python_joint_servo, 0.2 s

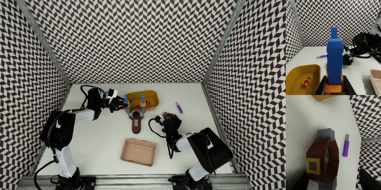R joints 24 91 20 37 33 -48, 347 -241 55, 86 -20 -48, 34 -47 81, 80. L joints -13 111 61 48 77 4, 380 44 215, -1 -100 0, -100 1 -2, 25. Camera -114 -56 892, 63 0 -77, -1 -100 -1
right.servo_j([0.427, 1.583, 0.356, 0.648, 0.577, -0.831])
right.gripper.move(0.080)
left.servo_j([-0.234, 1.933, 1.064, 0.832, 1.342, 0.075])
left.gripper.move(0.025)

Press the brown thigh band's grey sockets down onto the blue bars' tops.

right.servo_j([0.457, 1.538, 0.330, 0.610, 0.602, -0.807])
left.gripper.move(0.000)
